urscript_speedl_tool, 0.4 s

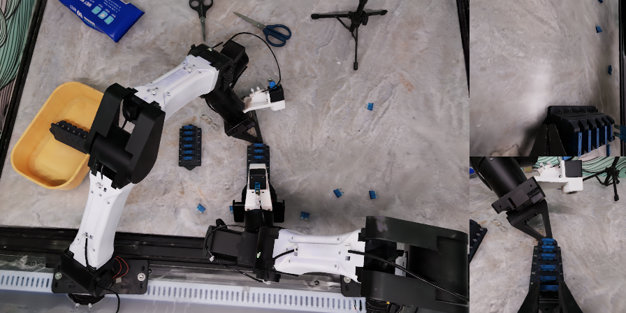R 29 782 203, 3 39 92, 100 -5 -2, 17. L 29 826 308, 57 69 -44, 8 -58 -81, 0. Camera 845, -3 95 31, 100 3 0

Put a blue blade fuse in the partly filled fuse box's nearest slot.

speedl(in_tool([-0.014, 0.000, 0.006, 0.00, -0.03, -0.01]), a=5) # right
rq_move(248) # right
speedl(in_tool([0.000, 0.000, 0.000, 0.00, 0.00, 0.00]), a=5) # left
rq_move(254) # left
